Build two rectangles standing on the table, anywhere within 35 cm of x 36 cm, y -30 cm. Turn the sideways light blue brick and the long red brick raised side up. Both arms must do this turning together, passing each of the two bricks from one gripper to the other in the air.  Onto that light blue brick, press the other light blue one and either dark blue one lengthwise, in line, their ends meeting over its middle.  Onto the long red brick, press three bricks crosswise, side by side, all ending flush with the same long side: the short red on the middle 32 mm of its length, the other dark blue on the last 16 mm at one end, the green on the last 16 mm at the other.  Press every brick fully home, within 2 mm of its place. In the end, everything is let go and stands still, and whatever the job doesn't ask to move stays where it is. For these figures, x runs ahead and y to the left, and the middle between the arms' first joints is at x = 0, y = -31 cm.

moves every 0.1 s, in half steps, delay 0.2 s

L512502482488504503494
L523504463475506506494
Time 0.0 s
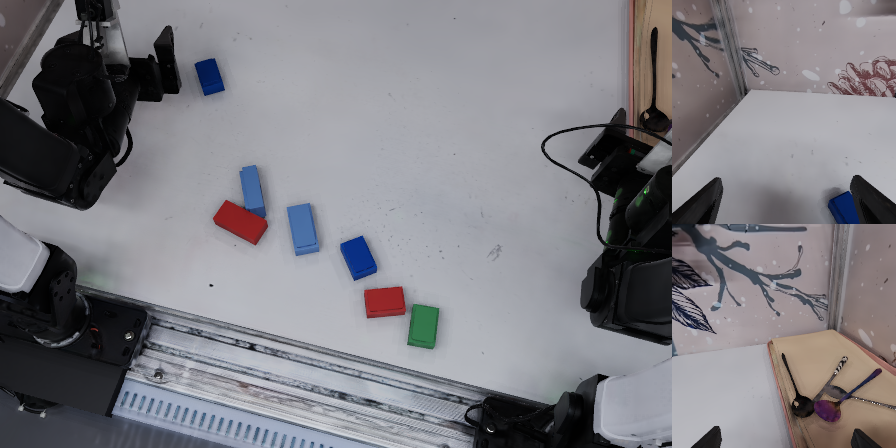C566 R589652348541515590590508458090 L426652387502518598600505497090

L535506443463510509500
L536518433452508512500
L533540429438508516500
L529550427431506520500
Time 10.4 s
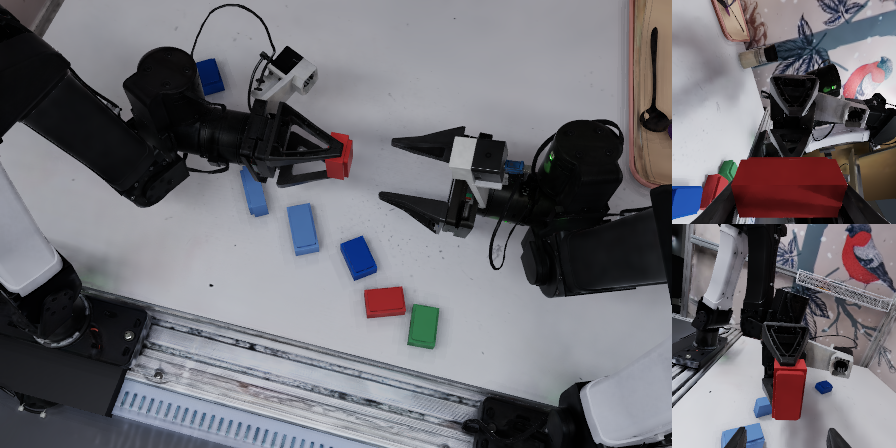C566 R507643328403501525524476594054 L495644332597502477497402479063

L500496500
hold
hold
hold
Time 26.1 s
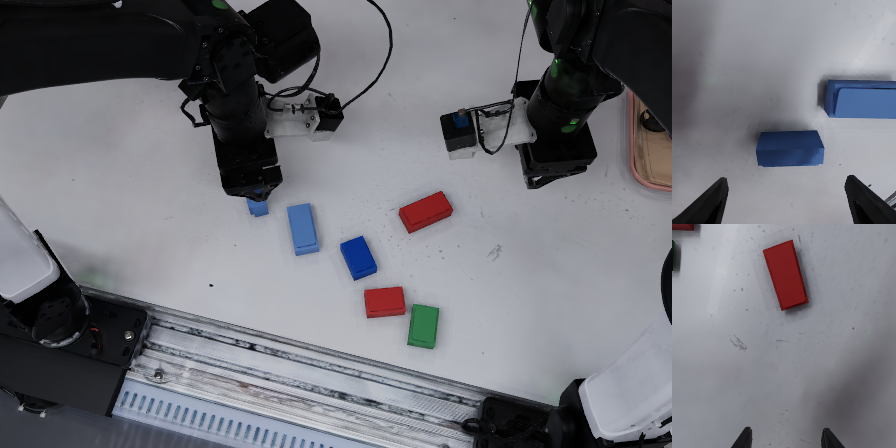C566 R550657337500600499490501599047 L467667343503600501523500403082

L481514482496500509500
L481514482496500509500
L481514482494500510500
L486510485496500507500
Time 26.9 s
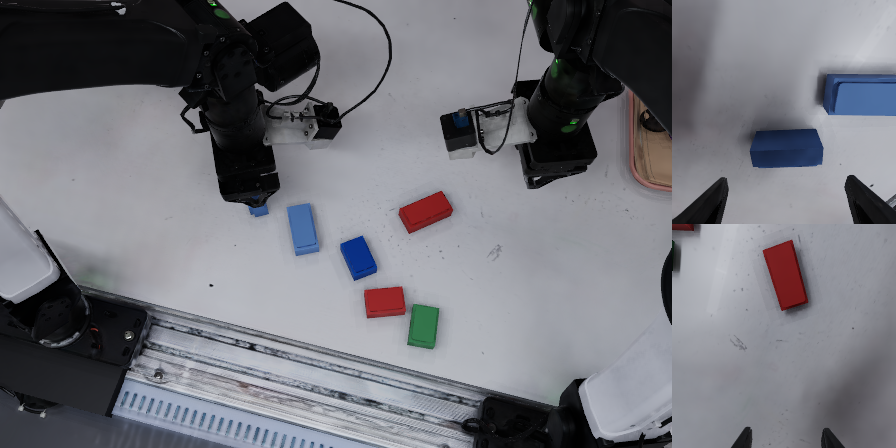C566 R550657337500600499490501599047 L466669341500600501522500402082

hold
hold
hold
hold
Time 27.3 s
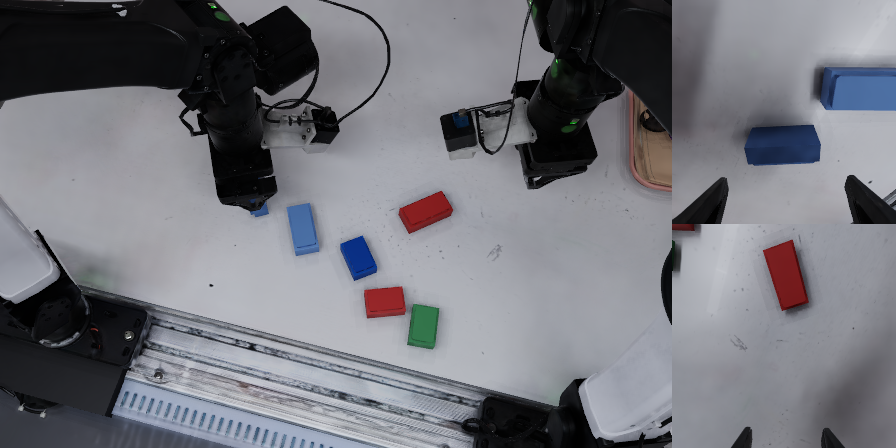C566 R550657337500600499490501599047 L465669340499600500522500402082

R482492494507498496507 L503520505500494500500
R464486487516496492507 L504542507500490500500
R443478478529494484500 L504558507500492500500
R435480471534494481500 L506566507
R457490484528500482500 L509546510
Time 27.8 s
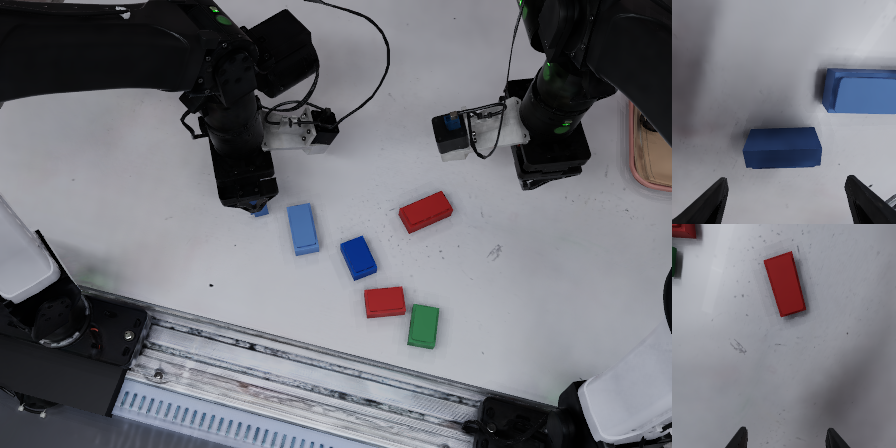C566 R546654336502600504487496599053 L465671340498600499524499403082

R461492492530504482500 L512532513505498495500
R457492493534506479500 L512526513505498495500
R463496493528504480500 L509524510
R456488491534504481500 L506520507
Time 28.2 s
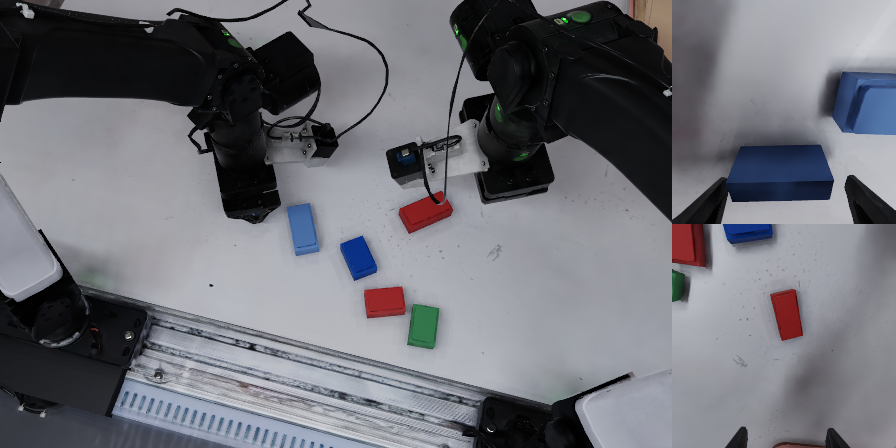C566 R536650331508598520480482596053 L464678340498600499525499403082

R457484493538506480500 L506514507
R466490494532506481500 L505510505
R459486494537506482500 L503510505
R460482496540508479500 L501508504
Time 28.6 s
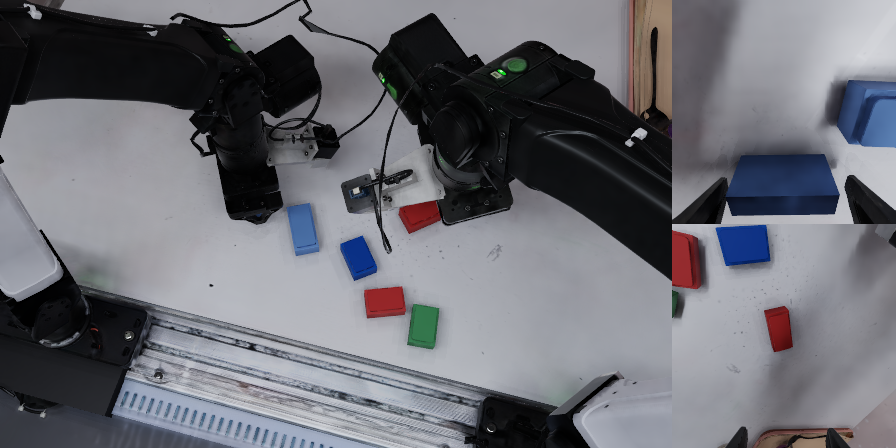C566 R525646326515593534472470591053 L465679340499600499525500403082

R466486496535506483500 L500506502
R457482495536504480500
R456480497542506479500
R461484500536506480500
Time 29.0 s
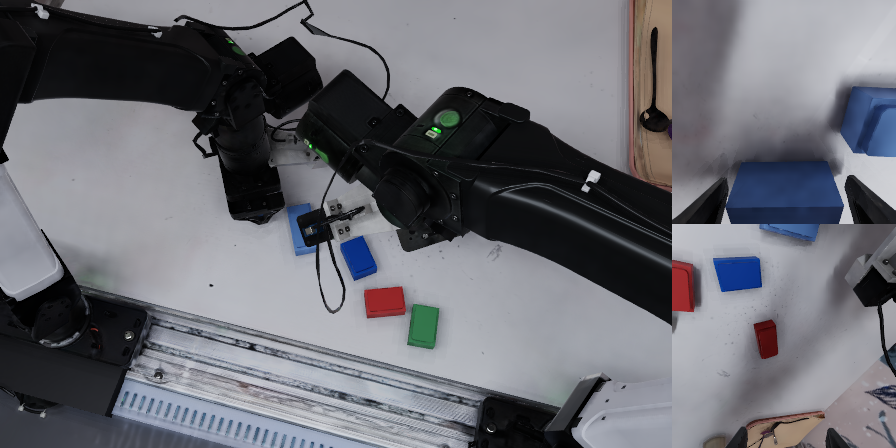C566 R517643323519585549467459585053 L466680341499600500525500403082

R452478498539504482500
R451470500544506480500
R459472502539504484500
R463478499535502485500 L500500500500500500467
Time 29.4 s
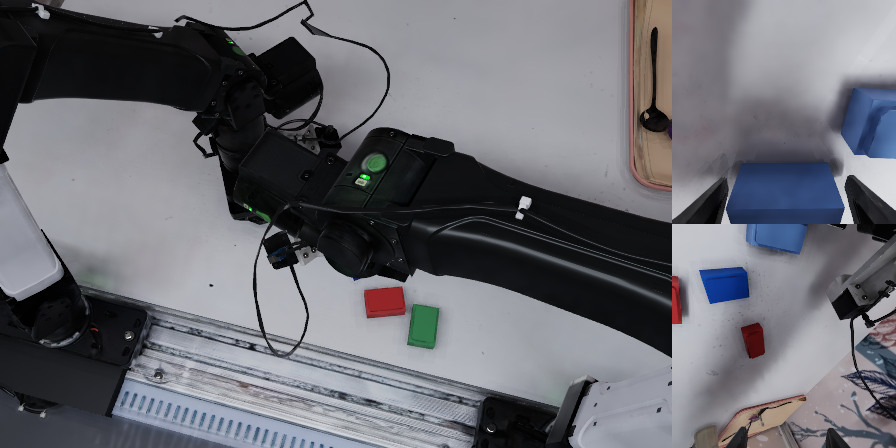C566 R508640320524575562461449577053 L466680341499600500525500403082

R476478502533504485500 L498500500500500500467
R474478503531504486500 L500500500500500500483
R471484501528500487500 L500500500500500500488
R485490506522502488500 L500470500500500500488
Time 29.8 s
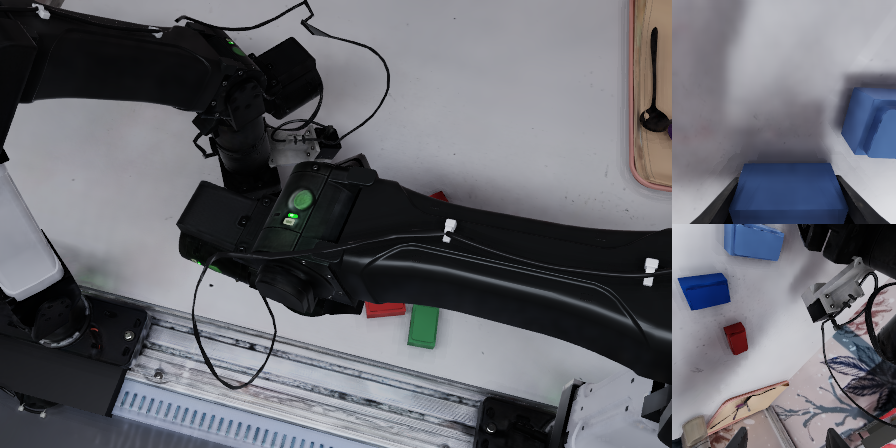C566 R501637318528564571457442569053 L466680341499600500525500403063

R496494509516504492500 L500440500500500500487
R499496511513502493500 L500438500
R498498509511502495500 L511416501497496497490
R496500509511500495500 L514404498495490495490
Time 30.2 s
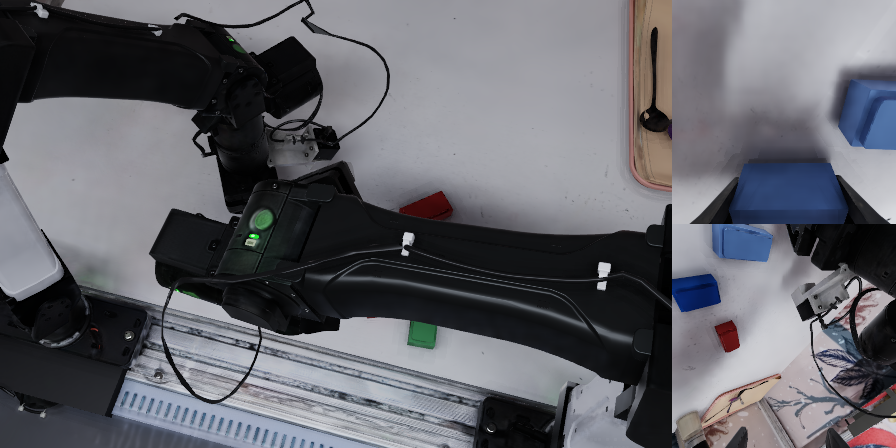C566 R499635317530559575455439566053 L465679340498600498525499403063

R494500510511500495500 L513404495491488498490
R494502508509500496500 L523414486483478496490
R495504505505500497500 L529426476472470497490
R497502503 L536442470464462497490
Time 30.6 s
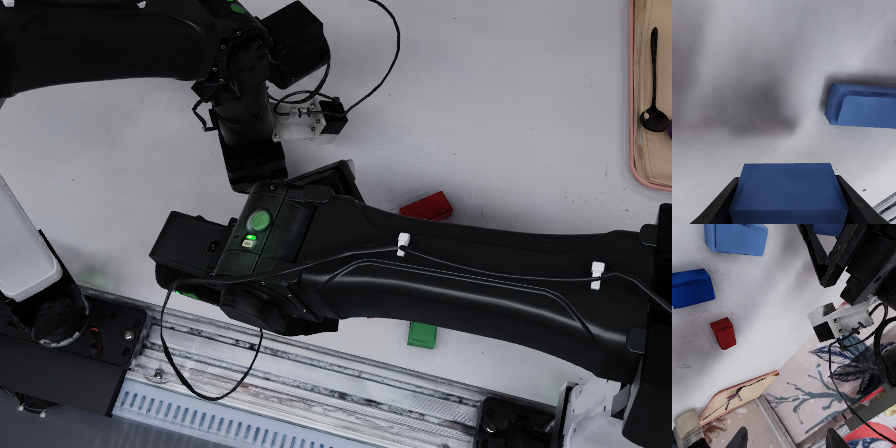C566 R499635318531556577455438564053 L468668342499600497529498404063

L537460466458458498490
L536468462457456501490
L538466463456456499490
L543460466458456498490
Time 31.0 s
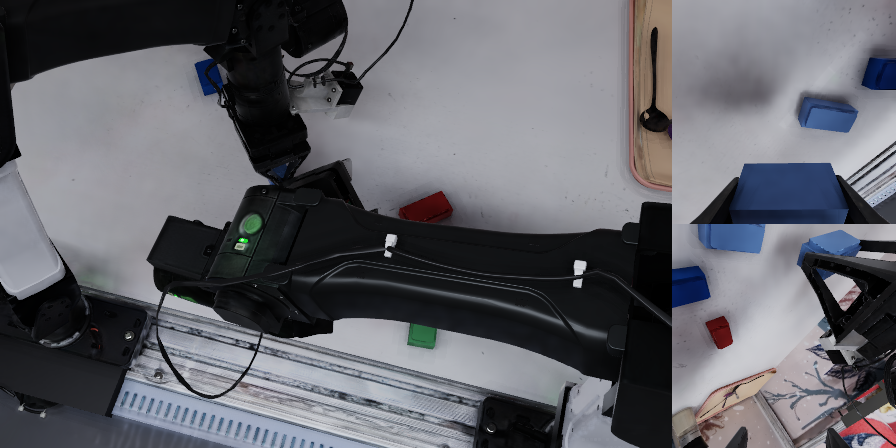C566 R499635318532554578454437563053 L474661341502599487542487410063

L545458468458454496490
L545458468456454497490
L545458466456454497490
L547458467456454497490
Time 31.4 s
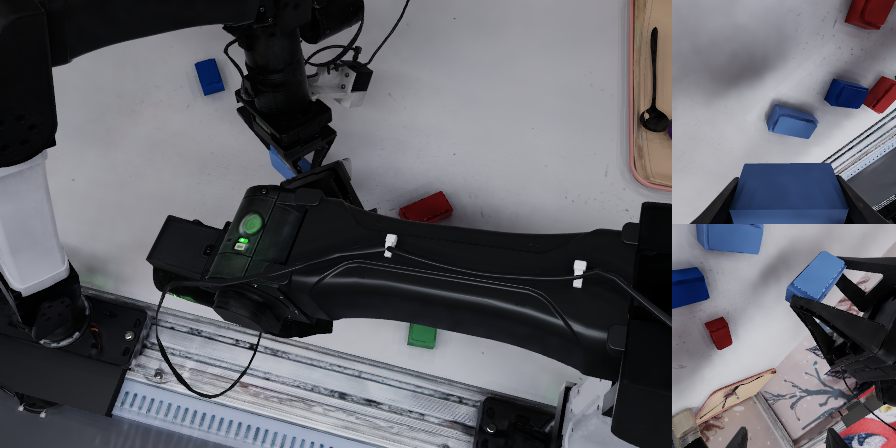C566 R499635318531554578454437562053 L481657338508595469561471427063

L547458467456454497490
L550456469456454497490
L550454471456454497490
L553454472456454497490
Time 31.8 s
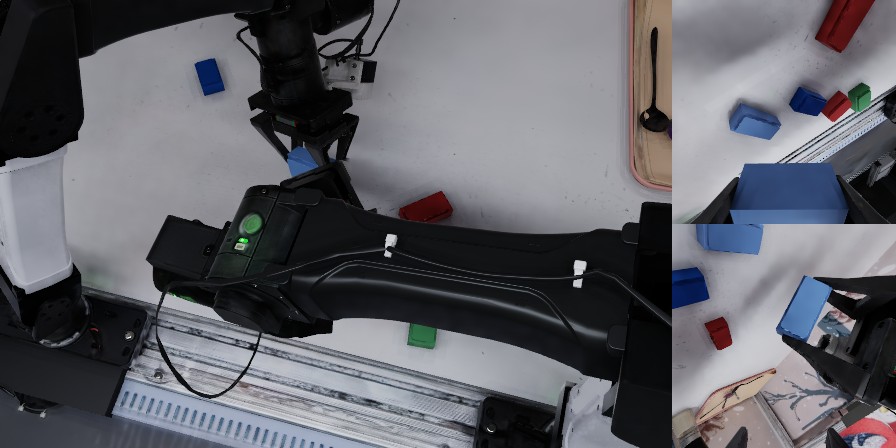C566 R499635318531554578454437562053 L487654335516589456573460445063

L551454474458456496490
L540462479466466496490
L537464484470470495490
L538466488474474494490
